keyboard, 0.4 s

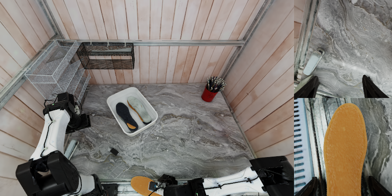R 60 785 55, -58 80 12, 20 0 98, 84. L -353 645 324, -11 98 18, 93 3 37, 73. Camera 801, 0 77 63, 100 0 0

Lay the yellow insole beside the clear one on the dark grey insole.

L> d1
